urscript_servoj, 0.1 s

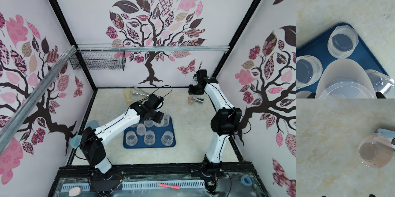R joints 2 115 112 -57 -1 7, 500 -293 198, 50 2 -87, -8 -99 -7, 39. L joints -49 94 85 -47 2 -14, 283 -10 211, 37 -43 -82, -59 -79 14, 57. Camera -132 69 878, 64 -2 -76, -3 -100 1
servoj([0.0281, 2.0092, 1.9593, -0.9969, -0.0094, 0.1226]) # right
rq_move(146) # right
servoj([-0.8564, 1.6354, 1.4904, -0.8206, 0.0286, -0.2375]) # left
rq_move(95) # left

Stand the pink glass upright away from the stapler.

servoj([0.0162, 2.1334, 2.0554, -1.0354, 0.0767, 0.0613]) # right
rq_move(149) # right
servoj([-0.9090, 1.6847, 1.5291, -0.8927, -0.0867, -0.1920]) # left
rq_move(208) # left
